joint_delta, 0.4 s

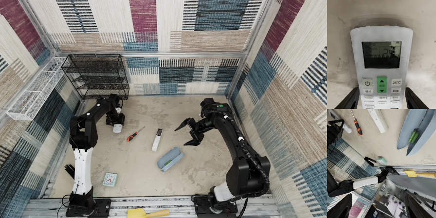R joints 8 86 81 -81 -48 50, 250 -149 238, -5 74 -67, -69 -51 -52, 76. L joints -7 136 113 -62 0 -7, 478 246 18, 8 -1 -100, 0 -100 1, 67. Camera -114 -61 890, 64 0 -77, -2 -100 -1

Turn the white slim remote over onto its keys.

R500500500500500500501 L470437493440497478489
